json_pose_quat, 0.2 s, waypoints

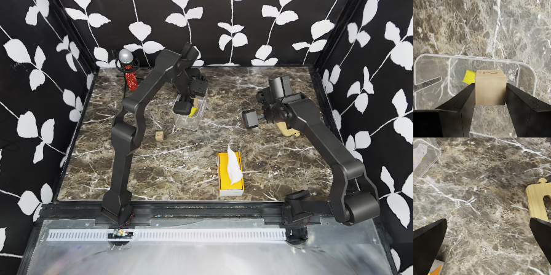R 322 -203 181, 54 18 -82, 31 -95 0, 86. L 414 54 148, 14 -23 -96, -96 20 -18, 24. Camera -152 -13 859, 49 1 -87, 0 -100 -1
{"right": {"position": [0.322, -0.203, 0.181], "rotation": [0.047, -0.943, -0.147, -0.296], "gripper": 0.086}, "left": {"position": [0.414, 0.054, 0.148], "rotation": [0.019, 0.617, -0.776, 0.134], "gripper": 0.024}}

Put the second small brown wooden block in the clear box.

{"right": {"rotation": [0.046, -0.943, -0.147, -0.296]}, "left": {"position": [0.416, 0.054, 0.137], "rotation": [0.025, 0.618, -0.776, 0.123], "gripper": 0.000}}
